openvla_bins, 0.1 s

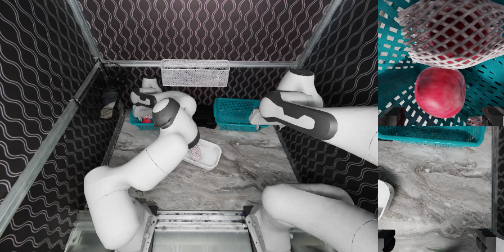R 368 6 727, 0 65 76, 100 1 -2, 78. L -279 -53 1070, -18 81 56, 79 -22 57, 75. Camera 886, 0 -63 -78

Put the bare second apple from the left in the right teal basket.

128 128 128 128 128 128 255 127 132 131 127 129 128 255
